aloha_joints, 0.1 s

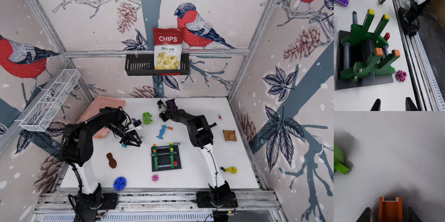R joints 23 143 106 -9 -13 -14, 560 -22 19, 53 48 -70, 68 -74 1, 36. L joints -13 111 82 -84 59 83, 253 98 158, -39 -78 -49, -86 14 48, 28. Camera -127 -58 881, 64 0 -77, -1 -100 -1
[-0.223, 1.930, 1.426, -1.460, 1.025, 1.450, 0.29, 0.407, 2.488, 1.846, -0.149, -0.221, -0.247, 0.37]

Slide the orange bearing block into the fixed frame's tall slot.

[-0.223, 1.930, 1.426, -1.460, 1.025, 1.450, 0.28, 0.405, 2.491, 1.845, -0.153, -0.212, -0.243, 0.36]
